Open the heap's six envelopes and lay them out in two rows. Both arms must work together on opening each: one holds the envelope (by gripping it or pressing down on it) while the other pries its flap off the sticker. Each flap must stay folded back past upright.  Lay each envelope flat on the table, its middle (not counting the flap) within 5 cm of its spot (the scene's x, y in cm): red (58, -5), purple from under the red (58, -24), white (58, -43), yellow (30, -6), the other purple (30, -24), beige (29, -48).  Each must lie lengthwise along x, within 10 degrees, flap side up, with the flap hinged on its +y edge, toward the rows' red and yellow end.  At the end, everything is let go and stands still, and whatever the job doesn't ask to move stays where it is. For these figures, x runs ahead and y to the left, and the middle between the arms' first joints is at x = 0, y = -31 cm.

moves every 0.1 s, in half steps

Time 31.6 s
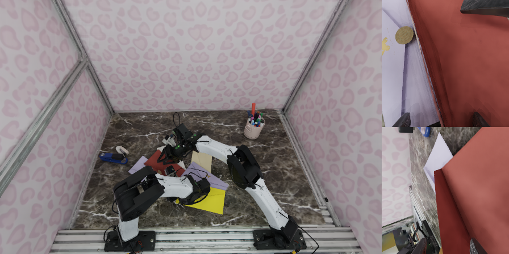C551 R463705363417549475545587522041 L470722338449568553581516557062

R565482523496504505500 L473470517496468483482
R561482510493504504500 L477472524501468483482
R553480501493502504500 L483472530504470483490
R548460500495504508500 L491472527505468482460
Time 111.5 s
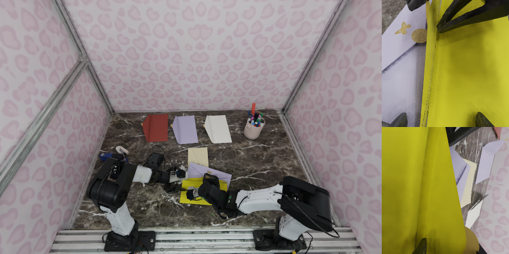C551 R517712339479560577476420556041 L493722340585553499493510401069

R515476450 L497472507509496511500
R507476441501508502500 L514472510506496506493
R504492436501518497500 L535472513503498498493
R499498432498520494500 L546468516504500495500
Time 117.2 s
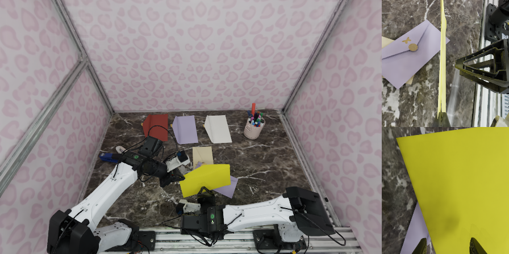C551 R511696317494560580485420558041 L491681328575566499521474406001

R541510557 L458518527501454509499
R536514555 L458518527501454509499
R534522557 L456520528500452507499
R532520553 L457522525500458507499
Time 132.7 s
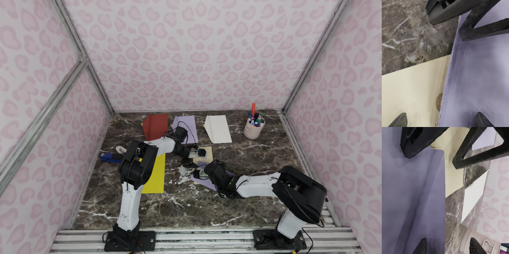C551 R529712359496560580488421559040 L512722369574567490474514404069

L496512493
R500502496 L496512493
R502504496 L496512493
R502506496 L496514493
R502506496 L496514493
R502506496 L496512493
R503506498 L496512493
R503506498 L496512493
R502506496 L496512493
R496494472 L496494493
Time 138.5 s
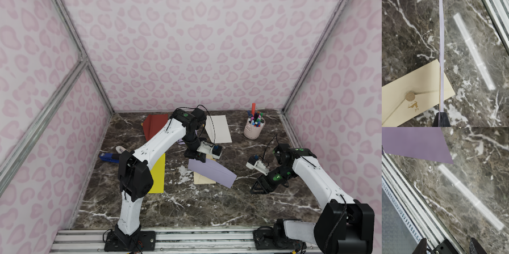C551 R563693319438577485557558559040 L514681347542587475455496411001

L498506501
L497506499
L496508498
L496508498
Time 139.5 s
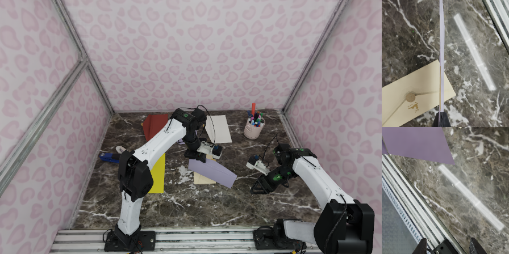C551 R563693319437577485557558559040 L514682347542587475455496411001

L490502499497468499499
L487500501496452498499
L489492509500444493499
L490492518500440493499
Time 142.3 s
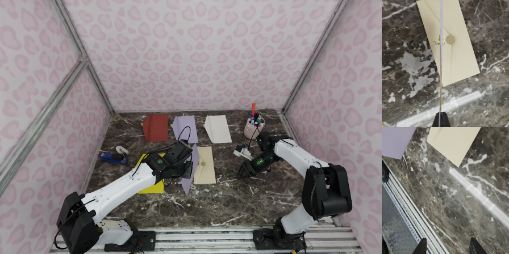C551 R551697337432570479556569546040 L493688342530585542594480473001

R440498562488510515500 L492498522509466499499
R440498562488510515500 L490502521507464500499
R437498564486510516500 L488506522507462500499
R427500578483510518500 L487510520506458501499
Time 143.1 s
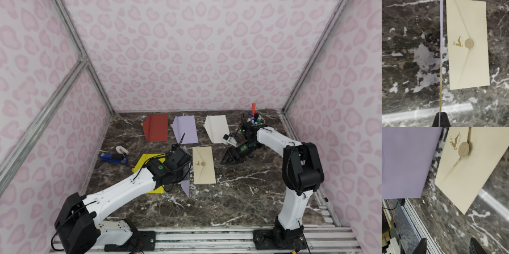C551 R538700354425562477553577535040 L489694342522586547597477496001

R438508559485508517500 L470532524509492477499
R439512553484508515500 L479524526512498471499
R438512554482508516500 L476524530514502470499
R429518567483508518500 L455538526513500468499
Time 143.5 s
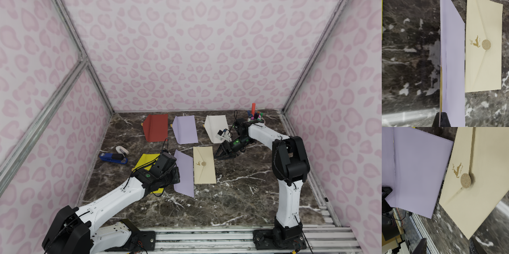C551 R530703366421557477551582527040 L478704341531583547593464503001

R440516551484506515500 L471522526513504475499
R457508525487504513500 L485524529513506472499
R472496508492502510500 L491532530515508469499
R477492505494502509500 L480552527514504467499
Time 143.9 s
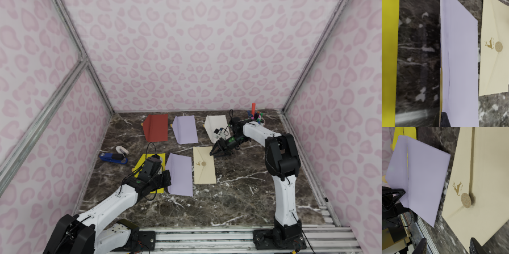C551 R526706370419553476549584522040 L471713341540578547587452505001

R477494505495500508500 L490532525514506474499
R477494505497500507500 L505528530517506468499
R480494506498500508500 L509532537522506460499
R482498502497500507500 L505526530518504469499
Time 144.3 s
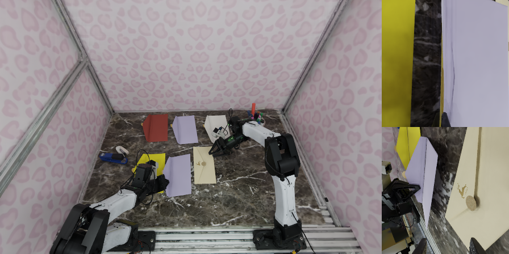C551 R525704370418552476547585522040 L470723342553570548578438504001

R489504502 L507504526516504480499
R494504502 L506490520512502492517
L500492519509500496517
L496496517506498498512
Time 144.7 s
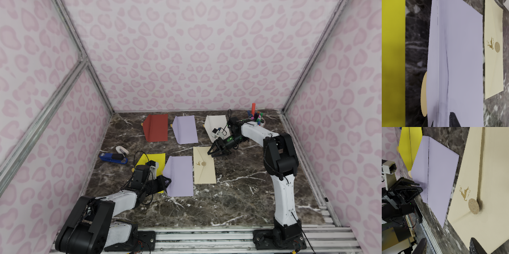C551 R524705371417550475546586520040 L471722343558565549574433500017

L495500515506496501500
L498500511
L497500509
L482484497
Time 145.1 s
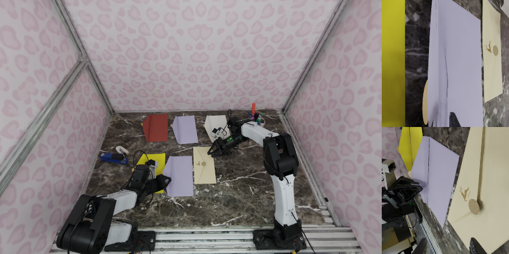C551 R524705371417550475546586520040 L471722345558564551574433499017

L471474488
L465464479
L479476475
L491484475491506501500
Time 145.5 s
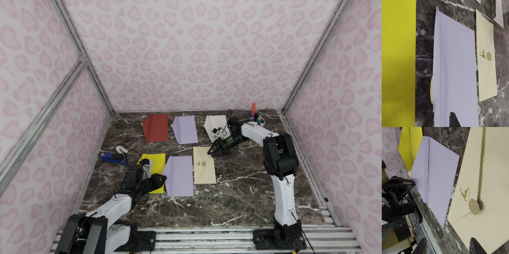C551 R524705371417550475546586520040 L465717344556562555574433499017

L497484481490508499500
L498474489494506499500
L499466498
L502468499
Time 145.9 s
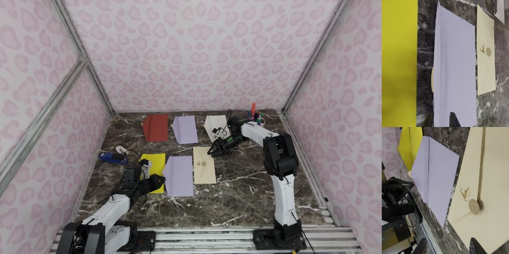C551 R524705371417550475546586520040 L464715342557564552574433500017

L499470498
L500470500
L500468500
L503474501
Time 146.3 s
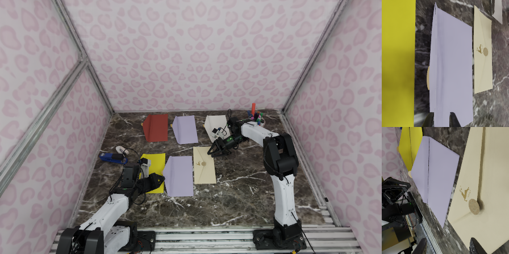C551 R524705371417550475546586520040 L464713342557564552574433501017

L503480501
L503484501
L502482503
L502482503
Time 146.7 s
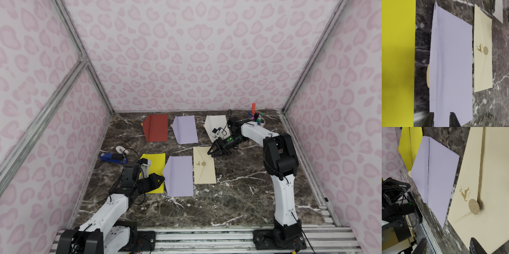C551 R524705371417550475546586520040 L464713341557564551574433501017

L502482503
L502484503
L501490502
hold
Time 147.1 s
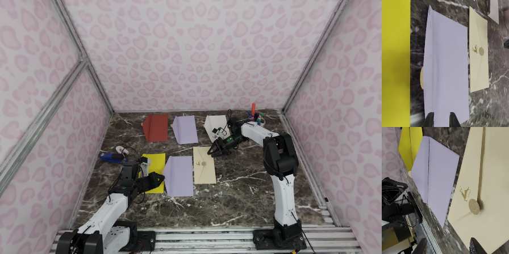C551 R524705371417550475546586520040 L464710342558563551574433499017

hold
hold
hold
hold
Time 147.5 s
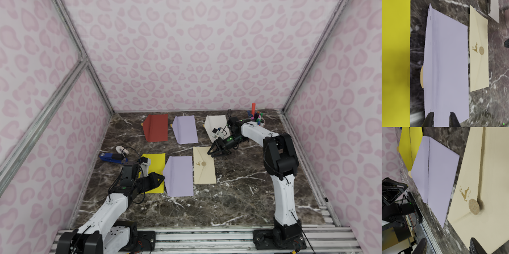C551 R524705371417550475546586520040 L464710342558564551574433500017

L511484502505498516540
L521470503510496530540
L540454507512494540533
L541454512510486546513
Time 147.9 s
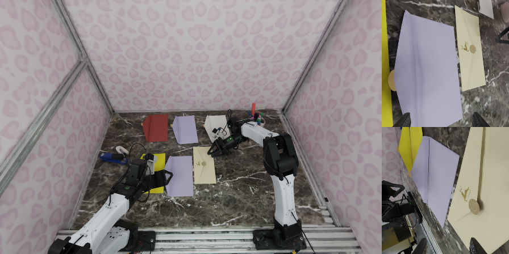C551 R524705371417550475546586521040 L472703342554566553581442490065

L516480511502480537507
L516500511502474539500
L525514513503472546500
L526512507505478537500
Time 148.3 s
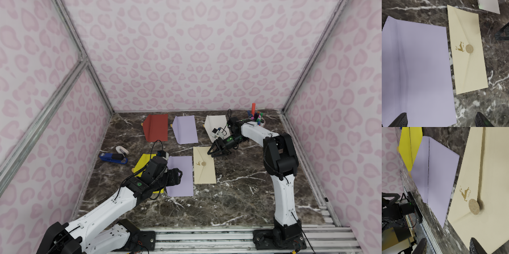C551 R524705371417550475546586521040 L482700341541573555590458489068

L528514518511476536500
L527520523516472540500
L526520519513480535500
L529528519516480535500
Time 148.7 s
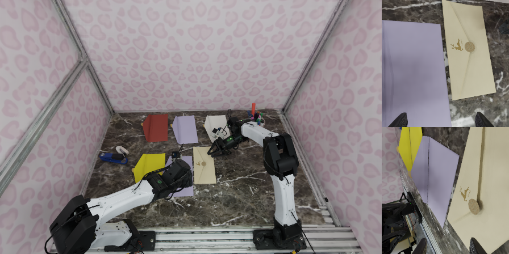C551 R524705371417550475546586521041 L490703342526577559596474491068

L526532521519478537500
L522530516516482532500
R497510499 L525540513517484534500
R494522499 L524542515519482537500
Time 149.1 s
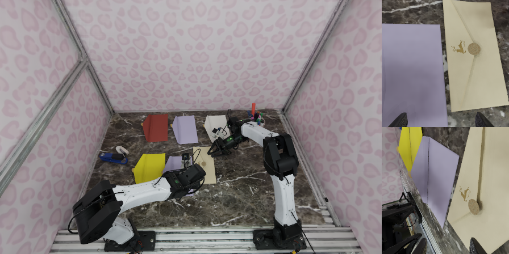C551 R523705371417550476546586521041 L497708344512577563599490493068

R494522499 L517534515518484531500
R493536497 L515542509517486534500
R492544498 L503538508519486533500
R493552497494504499500 L509542511519486533500
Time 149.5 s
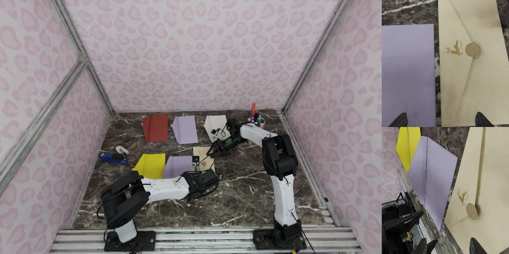C551 R522707370417550476545586523041 L502714346501575567600503496068

R494546499494504499500 L501534502516490528500
R494550499494504499500 L485528503513490520500
R493552500494504499500 L478522502511492514500
R493554497492504498500 L479526501509494511500
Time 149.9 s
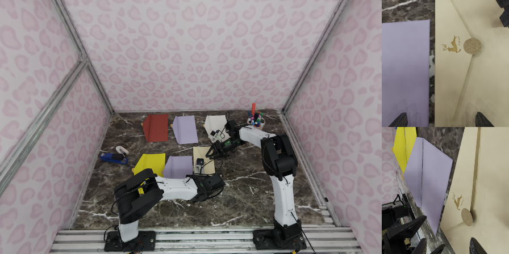C551 R521711370417550477545586524041 L505719346494572569599510498068

R496548498491502497500 L481524500508494509500
R499548498491502497500 L480526499506494510500
R501552497489502498500 L477530498508494512500
R498552497491502497500 L476534496506494513500
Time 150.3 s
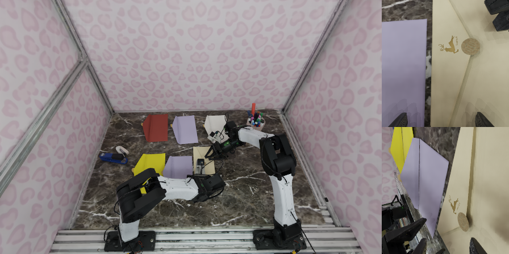C551 R521713371417550477545586525041 L506720346494572569600510498068

R500554496489502498500 L473534496506494513500
R498554494489502498500 L475532495506496510500
R500550493489504498500 L473528496506496510500
R502544492489504498500 L472524494506496513500
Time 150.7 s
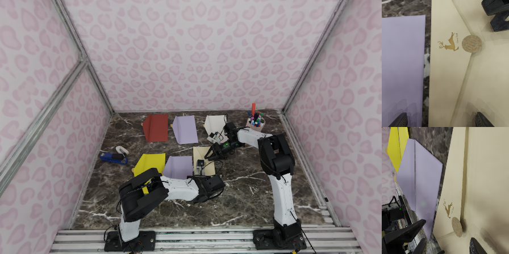C551 R520716371417550478545586525041 L506722347494572570600509499068

R502538492489502498500 L473522496506496513500
R500534493489502498500 L472520494506496513500
R501532494489502498500 L473520496506496513500
R501532494489502498500 L472520494504496514500
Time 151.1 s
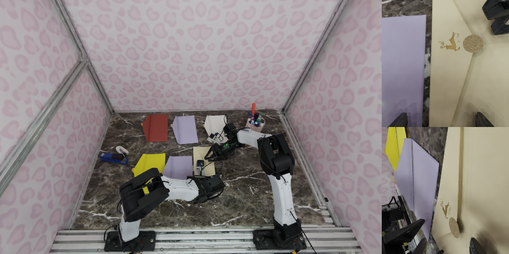C551 R520717370417550477546586524041 L505723347494571571600510499068

R501528494491502497500 L477518494503496512500
R500518496494502499500 L480514494502498511500
R501516497 L481514493499498510500
R501516497 L483514492495498508500
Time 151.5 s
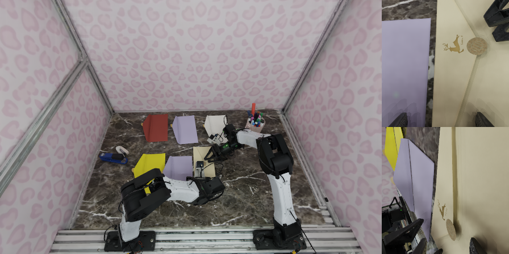C551 R520718370416549477545587521041 L504723347492568573599511501068

R502516496 L486514493495500508500
R502516496 L487514491493502507500
R504516495 L487514491493502507500
R505514497 L489514490493502507500
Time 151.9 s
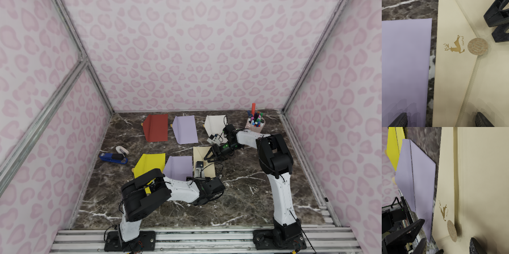C551 R520718370415548477544587521041 L504723347491567573599511502068

R505514497 L489512490493502507500
R505514497 L489512490493502507500
R505512497 L489512490493502507500
R505512497 L489512490493502507500
R505512497 L490512492494502506500
R505512497 L490512492494502506500
R505512497 L490510492494502506500
R505512497 L490510492494502506500
R505512497 L490510492495502508500
R505512497 L490510492495502508500
R505512497 L490510492494502506500
R505512497 L490510492494502506500
R505512497 L490510492494502506500
R497502492 L490510492494502506500
R488490489 L490510492495502508500
R479492485 L490510492494502506500
R469494482500496496500 L490510492494502506500
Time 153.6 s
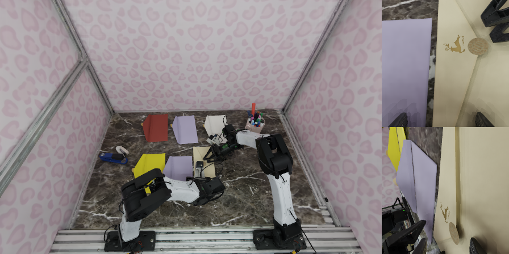C551 R518718370415547477544588520040 L504723347491567573599511502068

R464494481501496494500 L490510492494502506500
R465494482500498493500 L490510492494502506500
R472490487 L490510492494502506500
R475488490501502494500 L490510492494502506500
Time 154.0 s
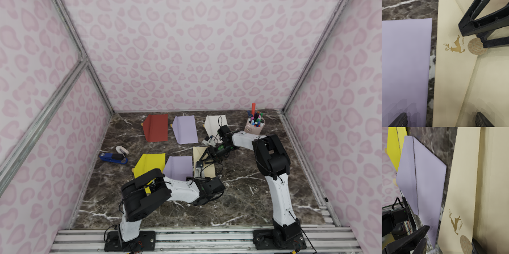C551 R513719368416548475544588520040 L504723347491567573599511502068

R472486487 L490510492494502506500
R470482486 L490510492494502506500
R470476486 L490510492494502506500
R471470485 L490510492494502506500
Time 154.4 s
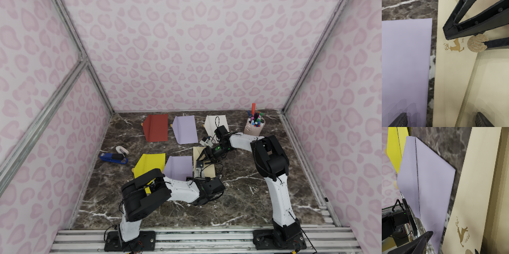C551 R509718367416548475545587520040 L504723347491567573599511502068

R470464486 L490510492494502506500
R471460488 L490510492494502506500
R476456492 L490510492494502506500
R481452496 L490510492494502506500
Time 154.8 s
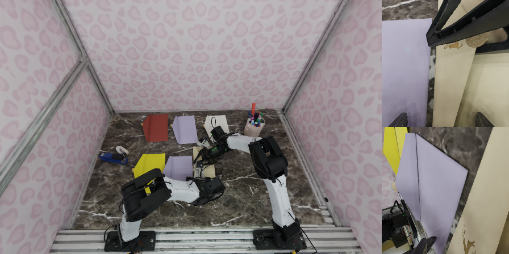C551 R506718365417551475547586519040 L504723347491567573599511502069

R483448499 L490510492494502506500
R482444502 L490510492494502506500
R481440503 L490510492494502506500
R482438505505500504500 L490510492494502506500
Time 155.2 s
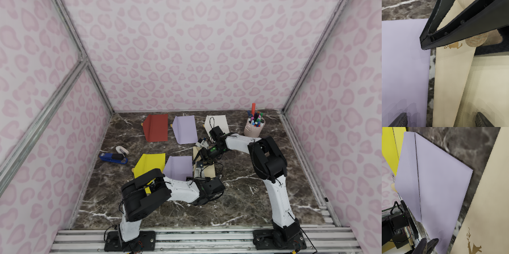C551 R505718364418551475548586518040 L504723347491567573599511502069

R484438505506500506500 L490510492494502506500
R488440508506500506500 L490510492494502506500
R492438510507500507500 L490510492494502506500
R492438510507500507500 L490510492494502506500
